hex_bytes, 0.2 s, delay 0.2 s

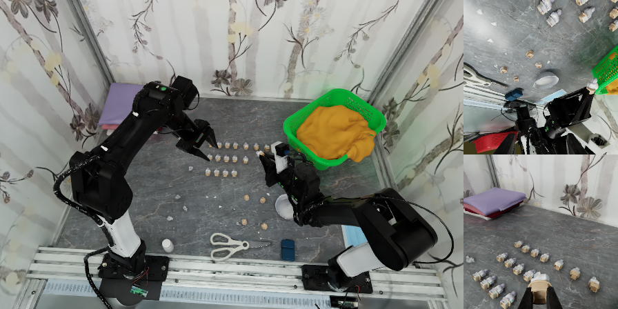R 121 730 484, -55 17 82, 83 5 55, 13. L -53 654 453, 57 82 -12, 54 -26 80, 38. Camera 877, 1 83 56, 100 -2 0

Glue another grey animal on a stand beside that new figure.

7298028D366075B842ECA8C37CE8D784D9DA7FB8A1
